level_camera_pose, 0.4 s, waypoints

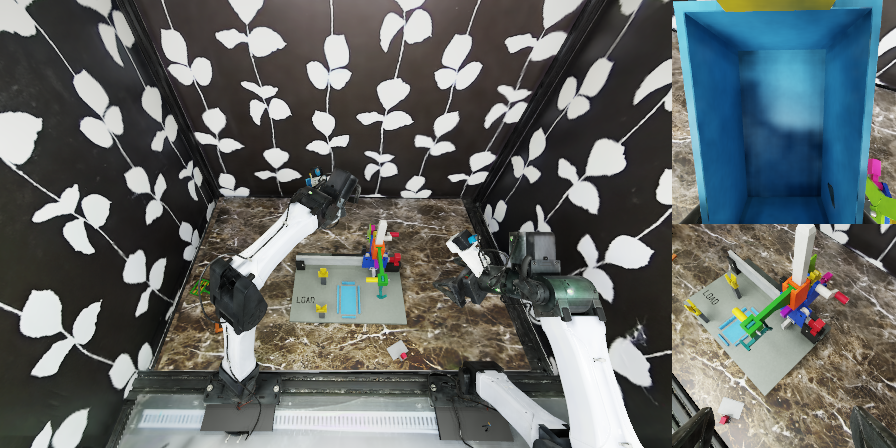R 277 578 323, -52 68 51, 71 2 70, 87. L -32 608 560, -10 71 70, 96 -11 25, 62. Camera 883, 1 77 63, 100 -1 0
R569645331448568551571502570087 L492652390490571570596489525062

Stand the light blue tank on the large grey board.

R569645331448568551571502570088 L490673369468578554594519527021
